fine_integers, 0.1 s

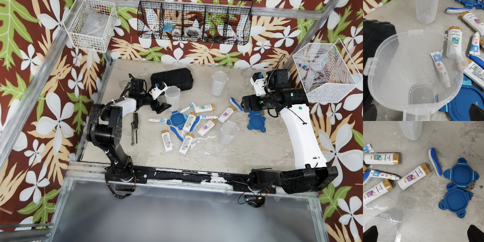R 300 -244 256, 48 14 -87, 29 -96 1, 94. L 387 155 108, 43 -76 -49, -87 -50 2, 94. Camera -178 43 944, 47 2 -88, 7 -100 2
29964,-24414,25602,-29367,-4422,-7906,9420,38696,15489,10774,20333,-11592,11718,9420

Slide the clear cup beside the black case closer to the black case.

29970,-24413,25619,-29366,-4421,-7912,9420,41060,13401,10954,20543,-11494,12130,9420
